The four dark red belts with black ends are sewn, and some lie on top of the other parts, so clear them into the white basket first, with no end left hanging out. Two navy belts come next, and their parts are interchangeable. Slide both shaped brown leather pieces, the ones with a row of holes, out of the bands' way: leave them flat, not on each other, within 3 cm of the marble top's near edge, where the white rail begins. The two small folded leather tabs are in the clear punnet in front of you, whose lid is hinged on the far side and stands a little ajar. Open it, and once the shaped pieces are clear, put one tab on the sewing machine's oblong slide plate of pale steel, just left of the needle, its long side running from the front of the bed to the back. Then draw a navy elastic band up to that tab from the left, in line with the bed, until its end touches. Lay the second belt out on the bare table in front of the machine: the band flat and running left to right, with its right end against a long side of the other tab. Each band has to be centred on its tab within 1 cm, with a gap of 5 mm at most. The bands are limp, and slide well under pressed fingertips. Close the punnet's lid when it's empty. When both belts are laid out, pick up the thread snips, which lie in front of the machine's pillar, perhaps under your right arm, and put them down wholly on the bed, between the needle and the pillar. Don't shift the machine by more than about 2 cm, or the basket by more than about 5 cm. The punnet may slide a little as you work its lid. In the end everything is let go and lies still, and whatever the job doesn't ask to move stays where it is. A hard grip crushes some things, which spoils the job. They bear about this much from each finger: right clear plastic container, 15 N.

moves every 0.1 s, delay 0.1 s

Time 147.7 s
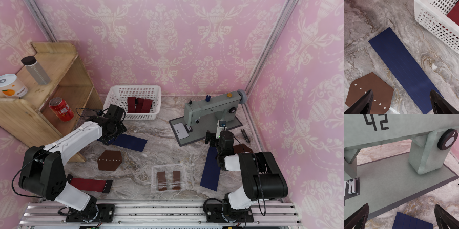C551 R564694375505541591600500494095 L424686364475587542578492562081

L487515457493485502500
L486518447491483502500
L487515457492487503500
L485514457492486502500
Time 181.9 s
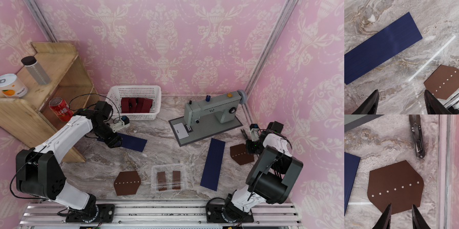C551 R604699351501593536600500496031 L431683354519597513566497425065

L482493502500510505500
L482493502499510505500
L482494501499509506500
L484495499499507506500
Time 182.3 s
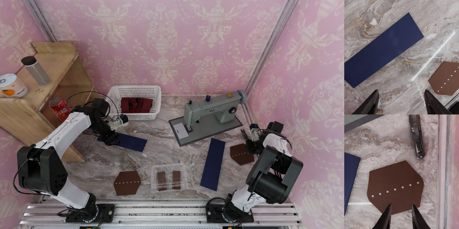C551 R604699351501593536600500497031 L429682356520597511560497420065

L486496496500505506500
L487496496500504506500
L487496496500503506500
L487496496500502505500
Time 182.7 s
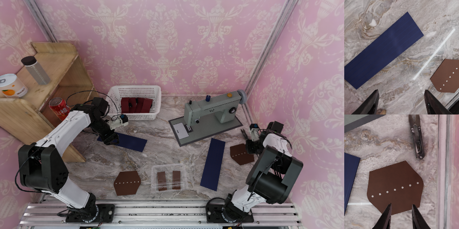C551 R604699351501593536600500497031 L429682356521597511558497418065

L487496497500501505500
L488496497500501505500
L491496498501501505500
L494497499501500503500
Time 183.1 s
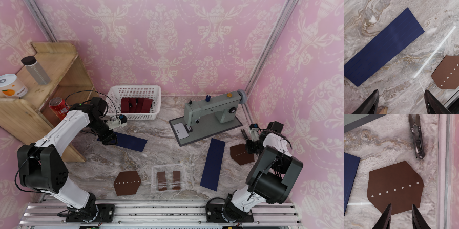C551 R604699351501593536600500497031 L426682355518598509557498418065

L497498499
L499498500
L500497500
L500498500
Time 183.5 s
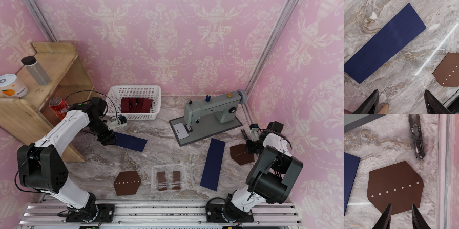C551 R604699351501593536600500497031 L426682355516598510557499418065

hold
hold
hold
hold
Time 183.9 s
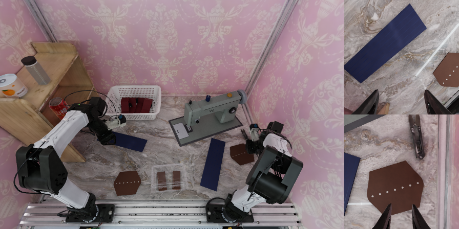C551 R604699351501593536600500497031 L425681355516598510557499418065

R493513500
R489524501
R487529500
R492529499
R499523501
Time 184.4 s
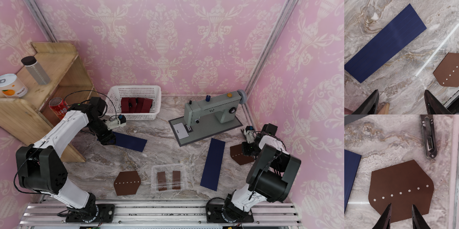C551 R600707351500594535600501499031 L425681355516598510557499418065

R501520501502502499500
R501518501
R500515500
R500513500
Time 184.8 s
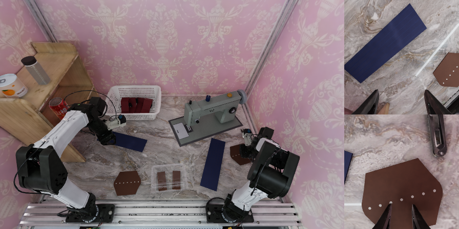C551 R600712352501593536600500498031 L425681355516598510557499418065

R499512499
R498512499
R498512498
R498511497
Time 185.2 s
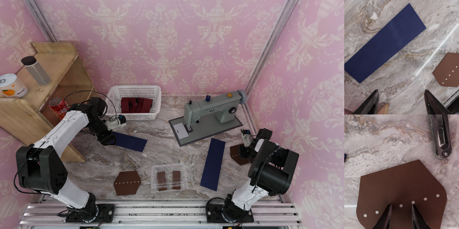C551 R600715352501593537600500498031 L426681355516598510557499418065

R498509497
R498508496
R498508495
R497508494
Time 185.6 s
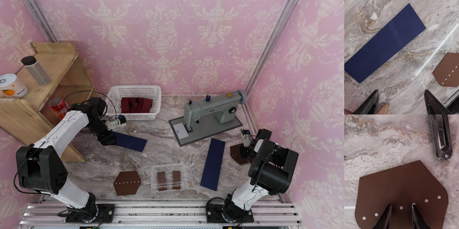C551 R600715353502592538600499498030 L426681355516598510557499418065

R497508494
R497508494
R497507494
R497507494
R497507494
R497507494
R497507494
R497507494
R497507494
R498507485
R499507476
R500508463
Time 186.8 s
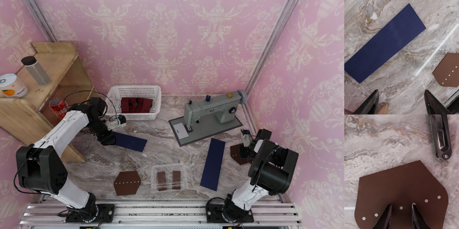C551 R600715353503591541600498498030 L426681355516598510557499418065

R501507453496500501500
R500507446495499501500
R499507445494498502500
R497508445494497502500
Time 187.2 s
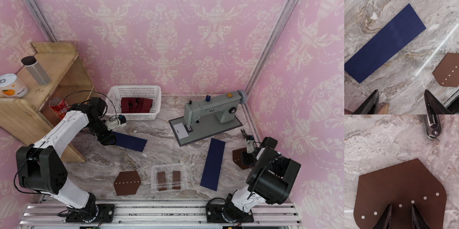C551 R603715342505590543600497494030 L426681355516598510557499418065

R495508446494497503500
R492507446494496503500
R490507446494496504500
R489508449494495504500
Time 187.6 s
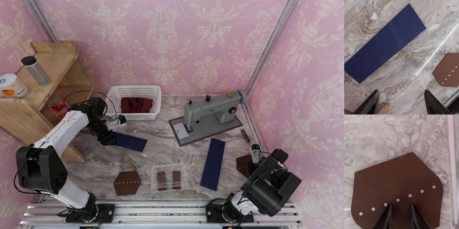C551 R606715328507591542600496492030 L426681355516598510557499418065

R487507455495495505500
R485507462495494505500
R483507472495494505500
R483507476495495505500
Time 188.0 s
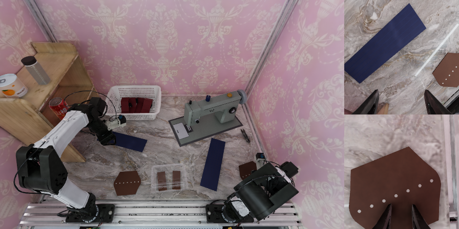C551 R608715318507591541600495494030 L426681355516598510557499418065

R483507477495496505500
R484507476495497506500
R484507476495497506500
R485507478496498506500
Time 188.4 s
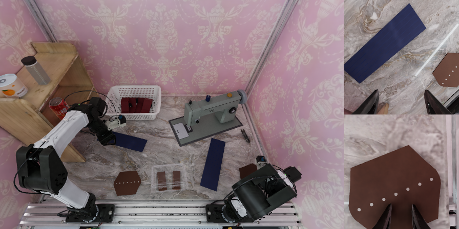C551 R608715315506591541600495495030 L426681355516598510557499418065

R485507478495498505500
R485507479495498505500
R484507481495498505500
R484507484495498505500
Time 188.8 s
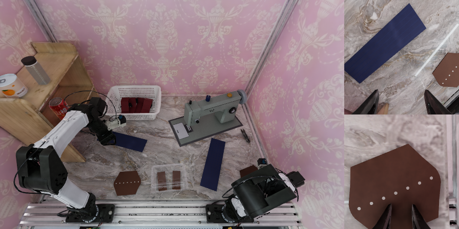C551 R608715312506591542600496496030 L426681355516598510557499418065

R484507486495498505500
R484506487495499505500
R484506487495499505500
R484507487495500505500
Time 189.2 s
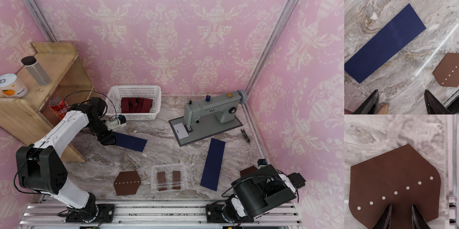C551 R607715312506591542600495497030 L426681355516598510557499418065

R485506489496500505500
R486506491496500506500
R487506492496500506500
R488506494497500505500
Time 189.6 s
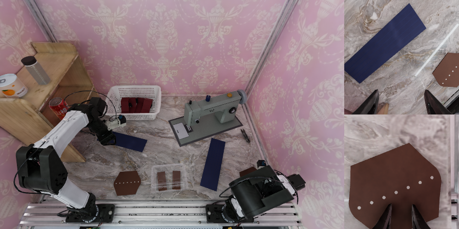C551 R607715311506591541600495497030 L426681355516598510557499418065

R489506494497500505500
R489506494497500505500
R489506494497500505500
R489506494497500505500
R489506494497500505500
R489506494497500505500
R489506494497500505500
R489506494497500505500
R489506495497500505500
R489506495497500505500
R489492495496500505484
R489478495495500505484
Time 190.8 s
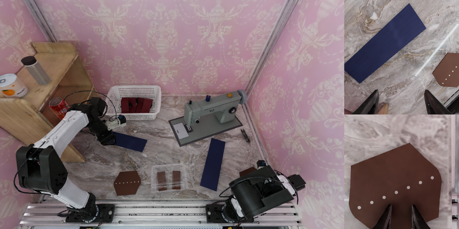C551 R606715310504591541600497498023 L426681355516598510557499418065

R481467503489500503491
R481457518488499497500
R479457528492499495500
R478463527495503497500
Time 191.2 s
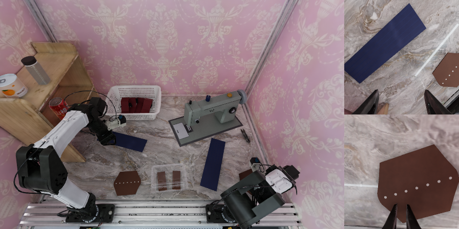C551 R595707311498597525600500507014 L426681355516598510557499418065

R477469526497506499500
R488475523500507498500
R487473526504507497500
R483472528506506497500
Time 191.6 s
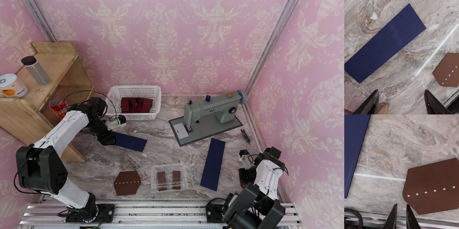C551 R586703312496599513600503508014 L426681355516598510557499418065

R475468534507503498500
R484472532509504498500
R481473530510506500500
R475473529510505500500
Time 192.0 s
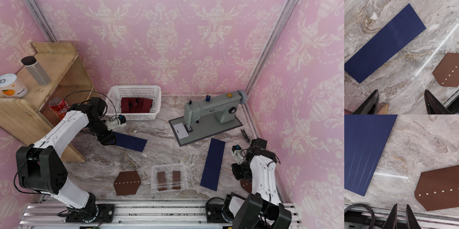C551 R578698316497600509599502511014 L426681355516598510557499418065

R466469532511502501500
R476472530512504501500
R474473528513506502500
R468473526514505503500
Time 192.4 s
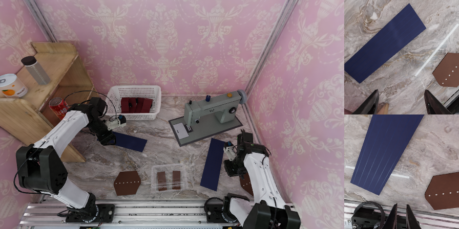C551 R570694318498600508599501514014 L426681355516598510557499418065

R458470528515502504500
R468473528515504505500
R467474526515505506500
R462474524515505507500
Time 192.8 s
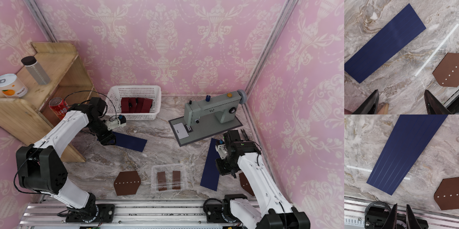C551 R560691319498599510598500518014 L426681355516598510557499418065

R451471524516502508500
R461472525516504508500
R460473523516505509500
R456475521517504510500
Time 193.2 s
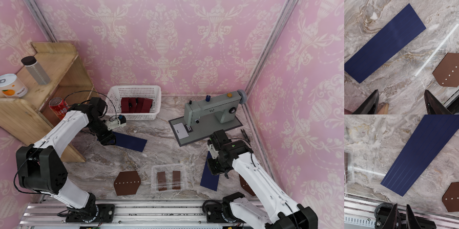C551 R550688319497599514598499522014 L426681355516598510557499418065

R446473519518502511500
R455474521517504512500
R453474520518505513500
R449475517519505514500
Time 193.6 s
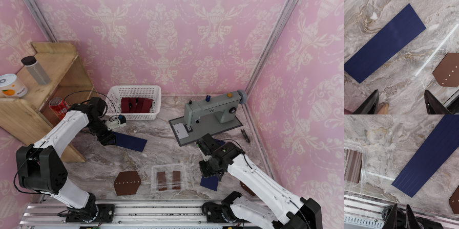C551 R541686317497598520596497526014 L426681355516598510557499418065

R439475513520502515500
R449475516518504516500
R449476513518506517500
R445476507519505518500
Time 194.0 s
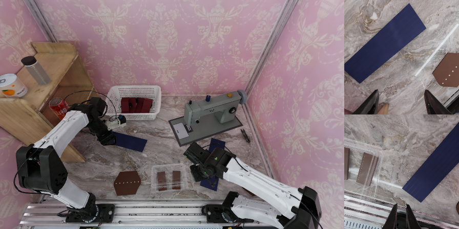C551 R532685316496596529595495530014 L426681355516598510557499418065

R437477499521503519500
R447478504517505519500
R452481500517507520500
R452484493517507519500
